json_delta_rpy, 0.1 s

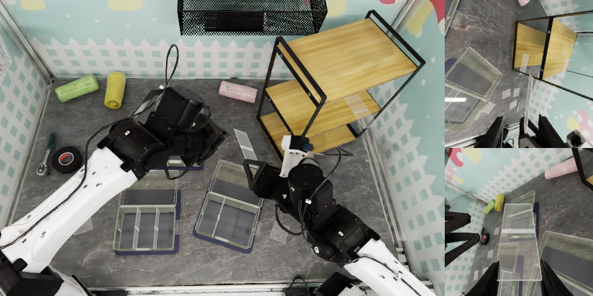R 279 -109 248, 75 49 -44, 10 -75 -65, 43. L 326 -25 281, 40 -59 -70, 35 -60 71, 39. Camera -5 -3 863, 47 -5 -88, -2 -100 4

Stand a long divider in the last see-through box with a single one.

{"right": {"position": {"x": 0.8, "y": 2.2, "z": 0.0}, "rotation": {"roll": 0.1, "pitch": 0.2, "yaw": 0.3}, "grip": 0.00}, "left": {"position": {"x": -0.3, "y": -0.1, "z": -0.3}, "grip": 0.43}}
